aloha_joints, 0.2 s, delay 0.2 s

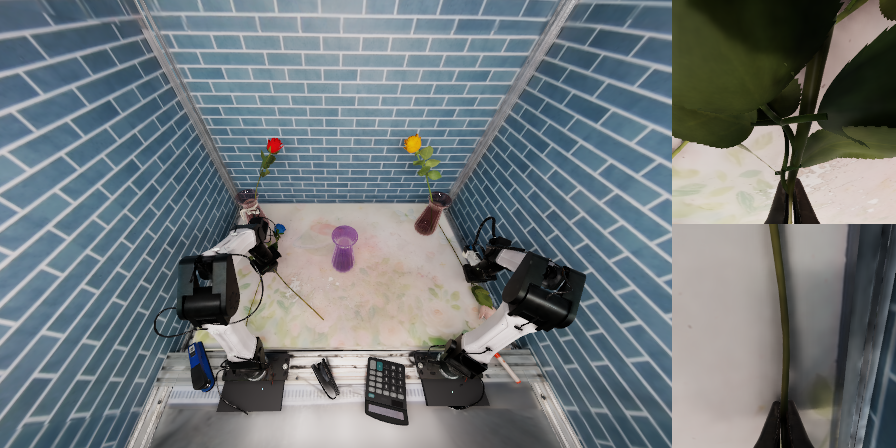R joints -34 108 64 -36 0 -34, 298 -511 14, 15 -10 -98, -2 -100 10, 4. L joints 4 104 71 -58 9 -39, 319 304 62, -1 -15 -99, 68 -73 10, 4. Camera -57 61 803, 64 -1 -77, -1 -100 1
[0.070, 1.812, 1.236, -1.013, 0.152, -0.681, 0.04, -0.602, 1.877, 1.110, -0.624, -0.001, -0.589, 0.04]

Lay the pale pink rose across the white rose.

[-0.119, 1.742, 1.121, -0.849, 0.237, -1.029, 0.01, -0.605, 1.835, 1.150, -0.719, -0.003, -0.592, 0.01]
